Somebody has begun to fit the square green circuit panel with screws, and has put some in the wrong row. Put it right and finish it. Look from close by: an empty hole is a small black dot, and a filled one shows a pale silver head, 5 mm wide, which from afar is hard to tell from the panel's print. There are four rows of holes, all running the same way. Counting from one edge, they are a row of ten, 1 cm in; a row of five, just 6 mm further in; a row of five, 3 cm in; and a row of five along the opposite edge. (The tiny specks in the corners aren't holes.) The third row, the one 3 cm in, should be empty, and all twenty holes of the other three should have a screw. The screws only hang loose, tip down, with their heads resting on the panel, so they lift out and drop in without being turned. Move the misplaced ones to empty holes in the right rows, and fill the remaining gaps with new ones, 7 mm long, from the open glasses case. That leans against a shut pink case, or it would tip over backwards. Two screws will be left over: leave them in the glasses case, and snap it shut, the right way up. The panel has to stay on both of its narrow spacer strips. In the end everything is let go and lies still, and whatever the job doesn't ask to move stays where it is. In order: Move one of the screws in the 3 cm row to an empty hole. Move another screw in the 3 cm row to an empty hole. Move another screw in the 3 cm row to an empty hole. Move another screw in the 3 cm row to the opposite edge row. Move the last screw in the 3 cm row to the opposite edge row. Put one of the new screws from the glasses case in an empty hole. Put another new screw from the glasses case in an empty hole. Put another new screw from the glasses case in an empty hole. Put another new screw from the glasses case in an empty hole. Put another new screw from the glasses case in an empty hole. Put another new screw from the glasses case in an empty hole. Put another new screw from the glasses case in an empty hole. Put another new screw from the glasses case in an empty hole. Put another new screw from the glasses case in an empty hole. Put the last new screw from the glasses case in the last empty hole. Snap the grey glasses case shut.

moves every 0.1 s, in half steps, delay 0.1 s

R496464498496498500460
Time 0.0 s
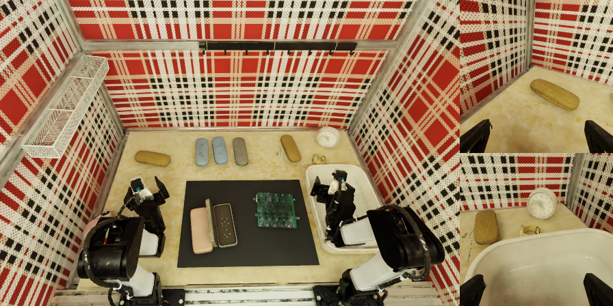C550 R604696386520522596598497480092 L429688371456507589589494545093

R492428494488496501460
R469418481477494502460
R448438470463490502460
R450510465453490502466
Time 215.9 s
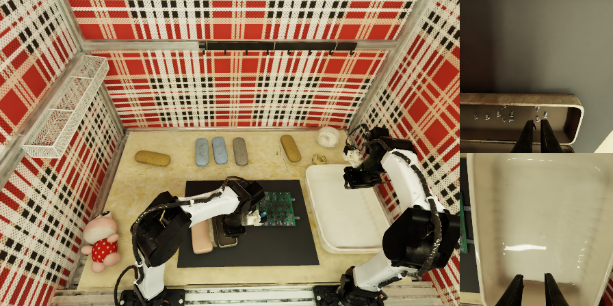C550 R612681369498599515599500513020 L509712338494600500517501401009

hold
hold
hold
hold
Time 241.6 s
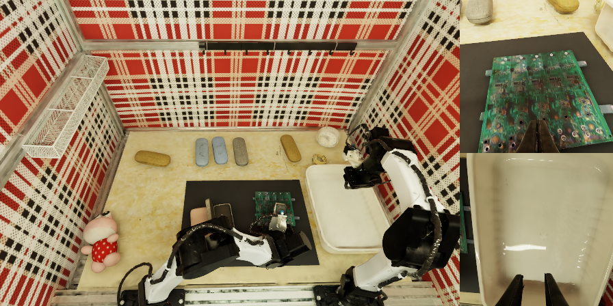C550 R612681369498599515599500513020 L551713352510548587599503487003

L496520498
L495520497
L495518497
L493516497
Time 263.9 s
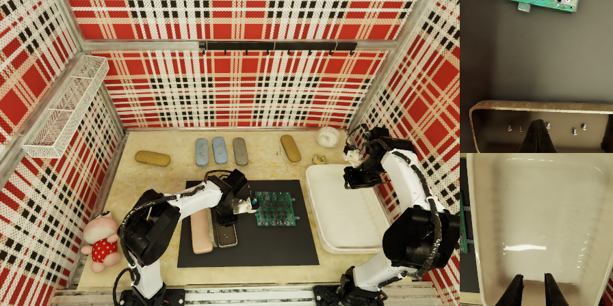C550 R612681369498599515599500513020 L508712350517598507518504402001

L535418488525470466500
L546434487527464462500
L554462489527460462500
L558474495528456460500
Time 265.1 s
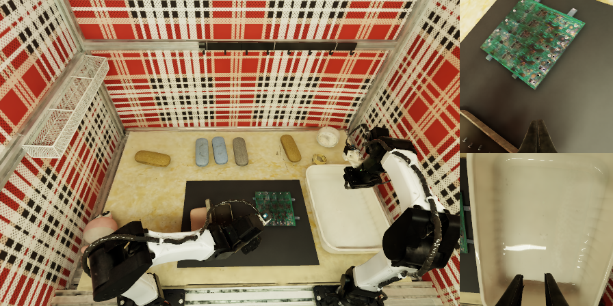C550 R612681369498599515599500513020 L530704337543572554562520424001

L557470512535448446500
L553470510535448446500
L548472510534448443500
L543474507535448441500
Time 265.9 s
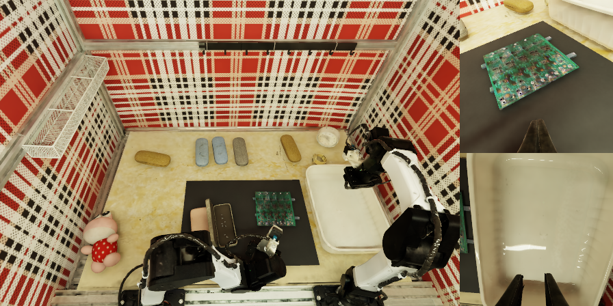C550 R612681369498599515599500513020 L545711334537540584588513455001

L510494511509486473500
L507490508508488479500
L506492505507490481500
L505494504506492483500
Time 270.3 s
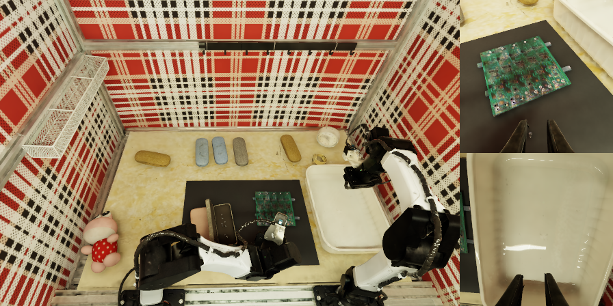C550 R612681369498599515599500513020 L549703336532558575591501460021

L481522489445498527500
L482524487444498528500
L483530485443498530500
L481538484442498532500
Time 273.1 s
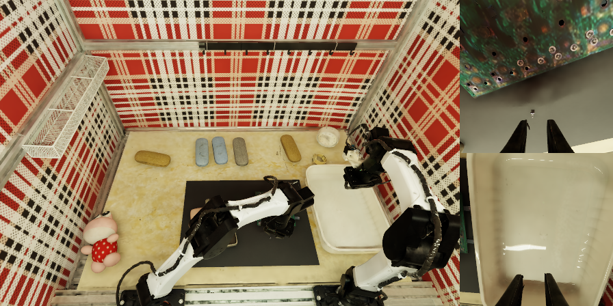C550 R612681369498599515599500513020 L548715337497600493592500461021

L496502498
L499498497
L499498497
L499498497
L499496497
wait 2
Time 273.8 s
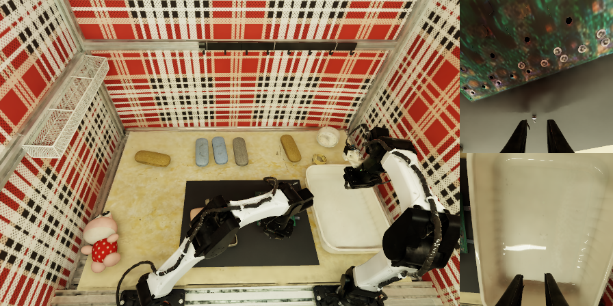C550 R612681369498599515599500513020 L547716337496600493592501461021

hold
hold
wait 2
L491498496504498497495
L482500491509500495495
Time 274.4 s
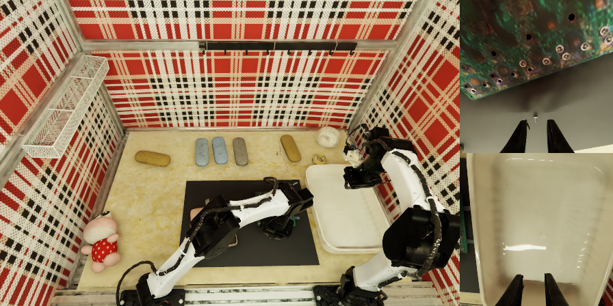C550 R612681369498599515599500513020 L547716337496600492592501461020

L477498489512498494494
L486482498516498490500
L500476504517498488500
L505486507514498489500
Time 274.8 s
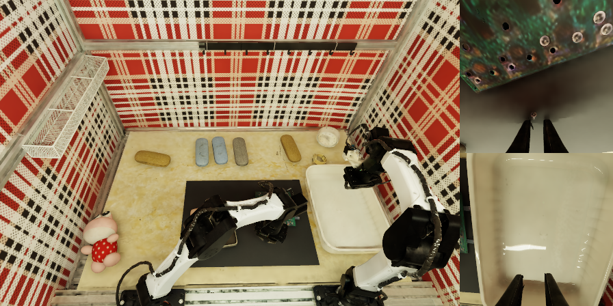C550 R612681369498599515599500513020 L542718334494600493592502460014

L509496509513498491500
L508500511511498492500
L508498511510496494500
L508494511510496494500
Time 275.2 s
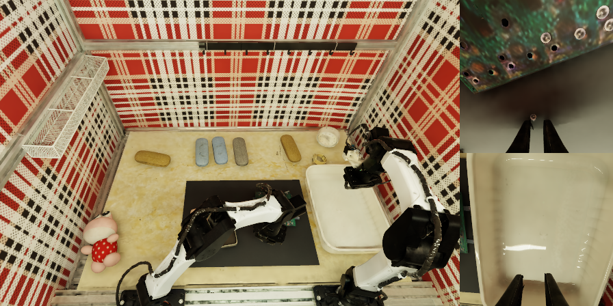C550 R612681369498599515599500513020 L542719334496600495592502460014

L509494509510498494500
L508494511510496494500
L508494511510496494500
L509494509510496494500
L506494510510496494500
L507494508507498495500
L507494508506498496500
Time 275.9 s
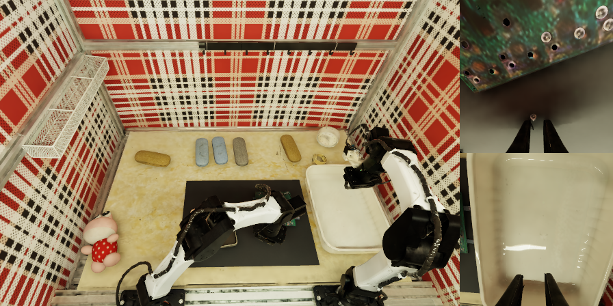C550 R612681369498599515599500513020 L542719333497600497592502460014

L505494507
L501494503
L496494498
L495494496
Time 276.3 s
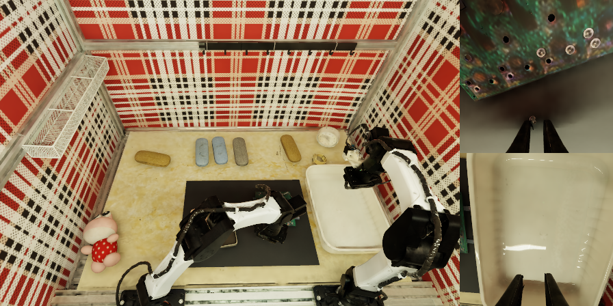C550 R612681369498599515599500513020 L543720335499600500592501461014

L495494496
L495494496
L495496496
L495498496
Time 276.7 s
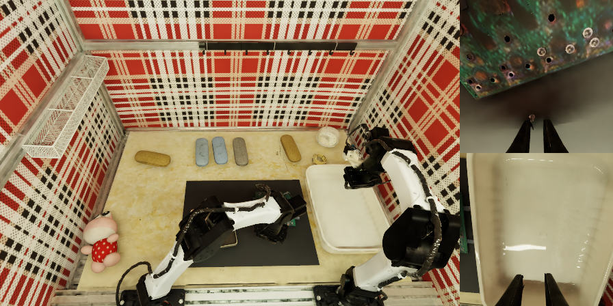C550 R612681369498599515599500513020 L543719335499600500592501461014

L497500496
hold
hold
L503482499498496499505
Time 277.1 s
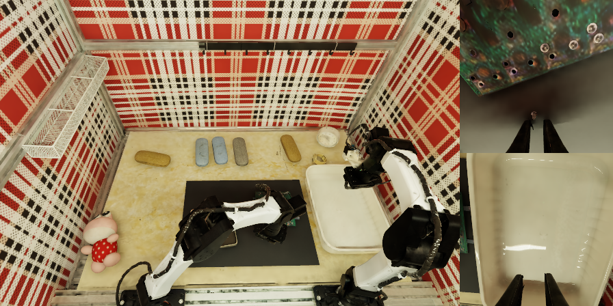C550 R612681369498599515599500513020 L542719335498600500592501461014

L506462501496492500505
L513464504494486499500
L521474508492480498500
L513498504489478504500
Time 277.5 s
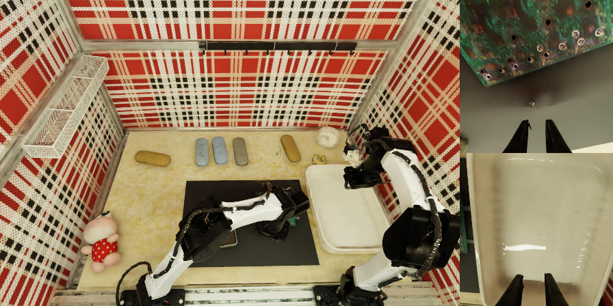C550 R612681369498599515599500513020 L544713336500600500593500464018

L508516502488478507500
L501538498486478511500
L495550497486478511500
L492548498487482509500
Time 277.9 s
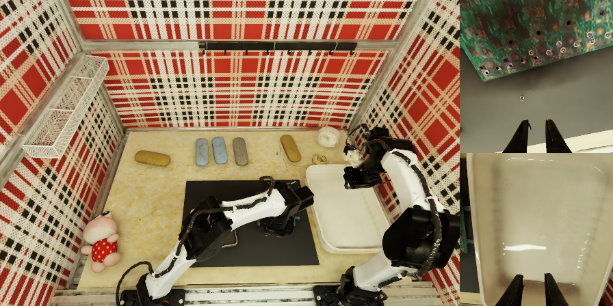C550 R612681369498599515599500513020 L547711336500600497596499473018

L495538502490488506500
L496532503493492505500
L496532503493494505500
L499532502493494505500
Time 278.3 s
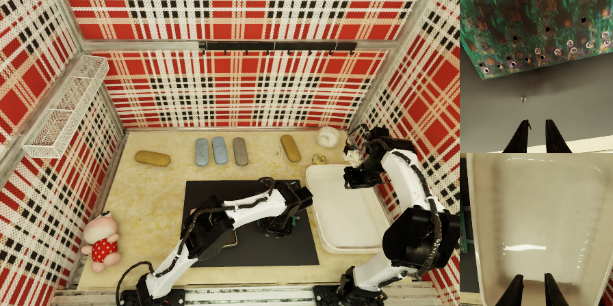C550 R612681369498599515599500513020 L547712336500600495597499477018

L499532502493496505500
L496528503496496505500
L497516501
hold
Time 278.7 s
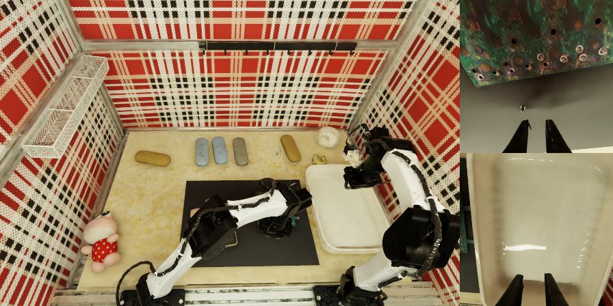C550 R612681369498599515599500513020 L546715336498600493598501479018

hold
hold
L495504506500500500495
L491508509500500500495
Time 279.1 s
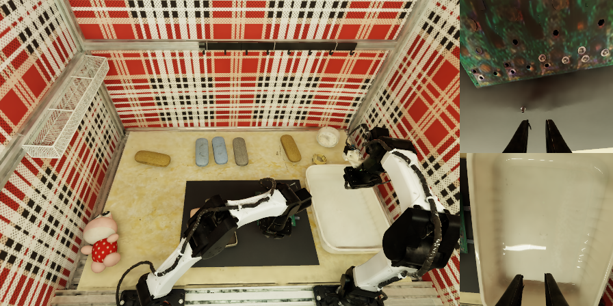C550 R612681369498599515599500513020 L546715336498600492598501479017

L488510512
L485512513
L488512512
L489510513
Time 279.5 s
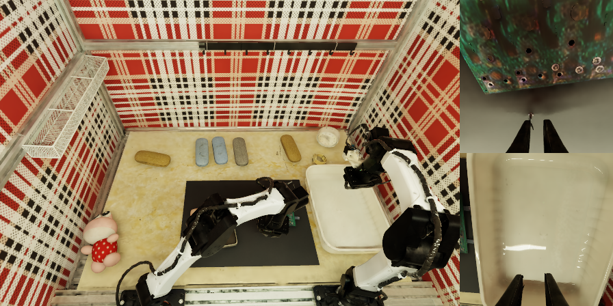C550 R612681369498599515599500513020 L544717338497600492598502482014

L493506510501506498500
L497504507501506498500
L500502504501506498500
L500500500501506498500
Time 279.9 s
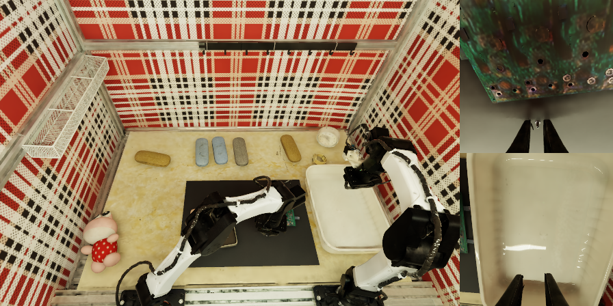C550 R612681369498599515599500513020 L543718339497600492598501482014

L500500500501506498500
L501506503501506498500
L501512503
L501512503
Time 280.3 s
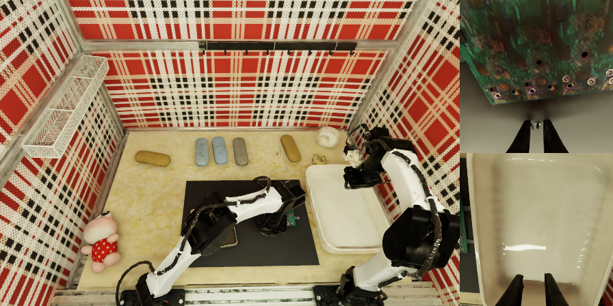C550 R612681369498599515599500513020 L543718339497600492598501480014

L499510502
L499508502
L499506502
L500506500
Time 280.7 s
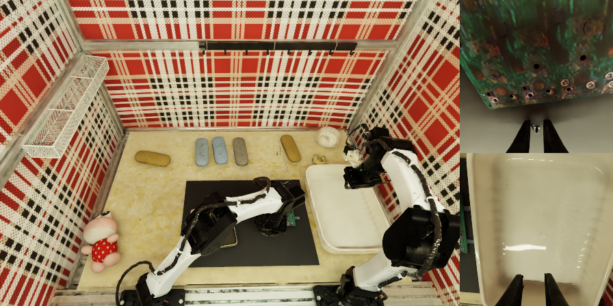C550 R612681369498599515599500513020 L543719340498600492598500480014

L498506499
L498506499
L498504499
hold
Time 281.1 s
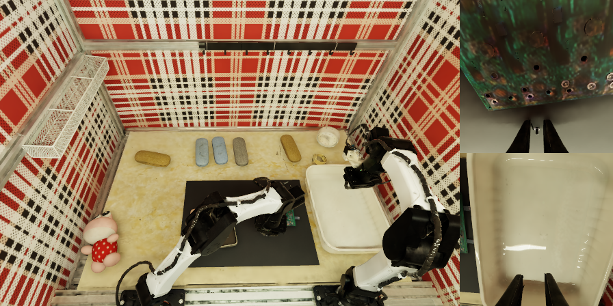C550 R612681369498599515599500513020 L543719340498600492598500479014

hold
L500502500
L500504500
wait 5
L500502500500500500495
L500502500500500500495
L497502501502500501495
L496502500501500503495
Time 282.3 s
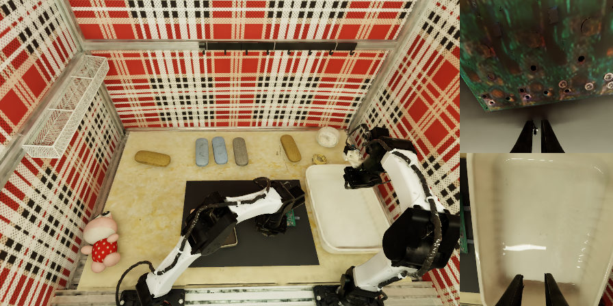C550 R612681369498599515599500513020 L544719340499600492598500479009

L496502500501500503495
L496502500
L496502500
L496502500
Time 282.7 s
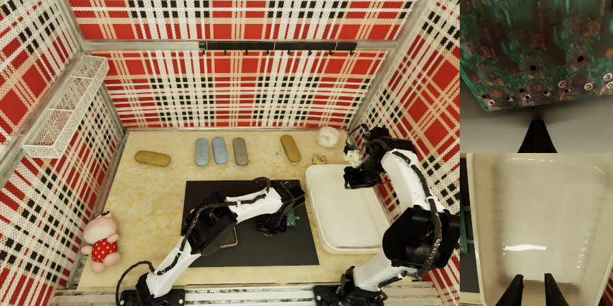C550 R612681369498599515599500513020 L544719340499600492598500479001

L496504500
L496504500
L496502500
L496504500
L496504500
L496504500
L496504500
L496504500
L496504500
L496504500
L496502500501500503513
L496504500501500503513
L496504500501500503510
hold
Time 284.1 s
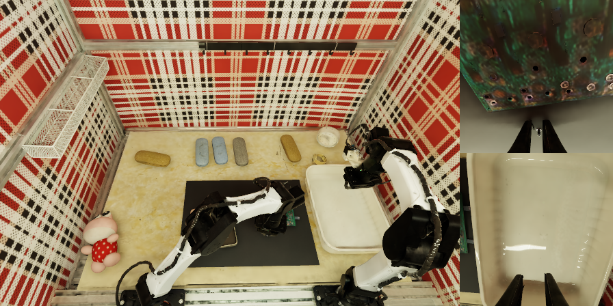C550 R612681369498599515599500513020 L543719340498600492598500479013

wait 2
L498484499500500500506
L498468499500500500506
L497466501
L497464501
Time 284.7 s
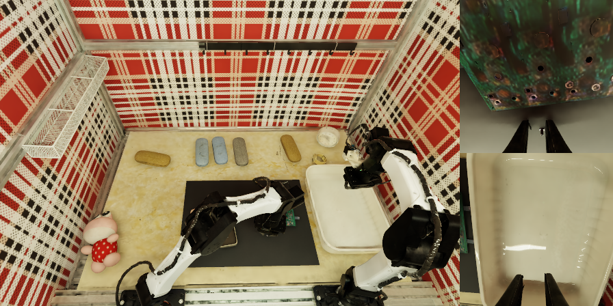C550 R612681369498599515599500513020 L543719340497600492598501479018

L499470502
L501474503
L504474502
L504474502
L504474502
L504474502
L504474502
L504474502
L504474502
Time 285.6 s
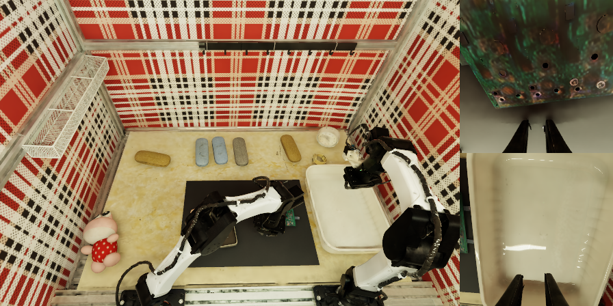C550 R612681369498599515599500513020 L542719340496600491598502479018

L505476503
L505478503
L505482503
L504488502
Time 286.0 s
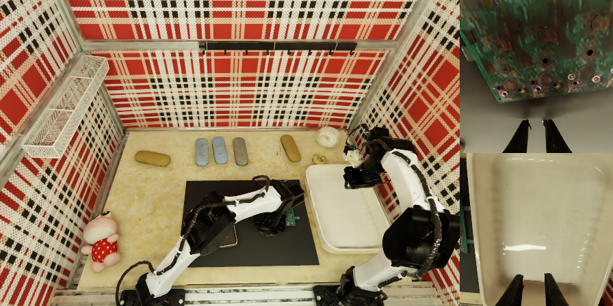C550 R612681369498599515599500513020 L542717340497600492598501479018

L502496501
hold
L501504498
L501504498
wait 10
L496504489504500500495
L491506482509500500495
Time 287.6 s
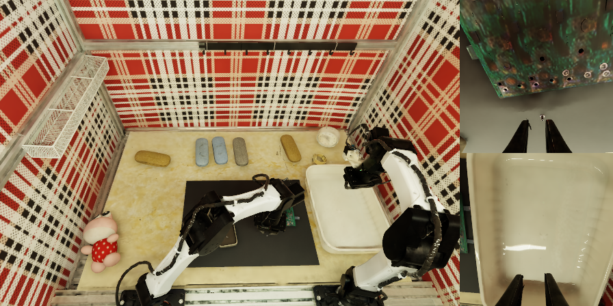C550 R612681369498599515599500513020 L542716340498600492598500479018

L488504479512500499500
L494494484515498496500
L504490495516498494500
L506496505513496495500
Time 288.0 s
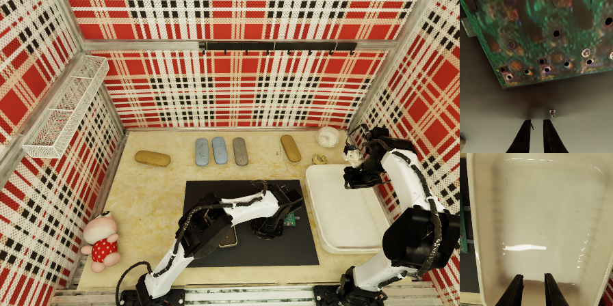C550 R612681369498599515599500513020 L540717336497600494597502478014

L505508509511496496500
L503514508508496497500
L499514506507496499500
L501506507507496499500
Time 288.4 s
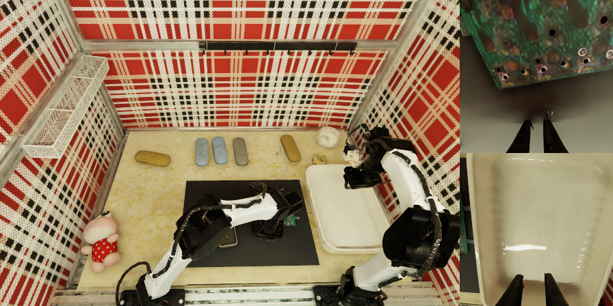C550 R612681369498599515599500513020 L540719336499600496598500478014

L501504507506496501500
L500502504506496501500
L498500504504496500500
L498500504
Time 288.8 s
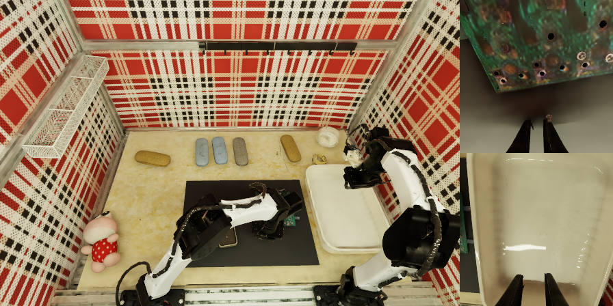C550 R612681369498599515599500513020 L540719336499600497598500478014

hold
hold
hold
hold
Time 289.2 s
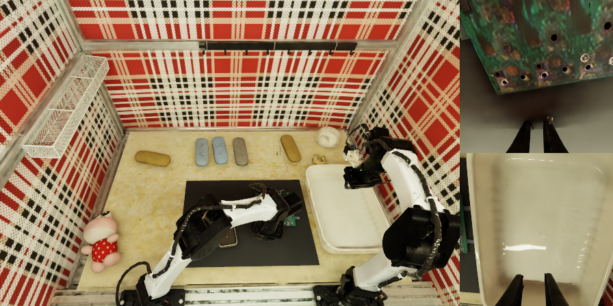C550 R612681369498599515599500513020 L540720336499600498598500479014

hold
L501478503500496500505
L504460502497492501505
L510462507495486502500
